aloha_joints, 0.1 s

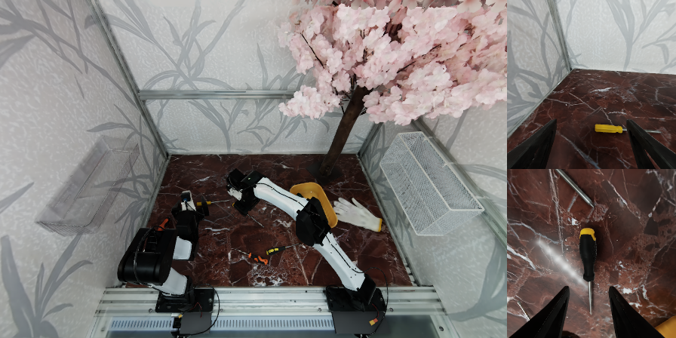R joints 49 146 137 -71 0 0, 352 94 58, 11 12 -99, 76 -65 0, 53. L joints -3 89 11 65 -16 -1, 358 332 115, 95 22 -21, 22 -98 -4, 95. Camera -115 59 900, 64 0 -77, 0 -100 0
[-0.045, 1.549, 0.196, 1.139, -0.279, -0.015, 1.00, 0.852, 2.555, 2.387, -1.235, 0.002, -0.009, 0.56]

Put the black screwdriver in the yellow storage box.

[-0.045, 1.549, 0.196, 1.139, -0.279, -0.015, 1.00, 0.856, 2.564, 2.319, -1.165, 0.006, -0.016, 0.57]
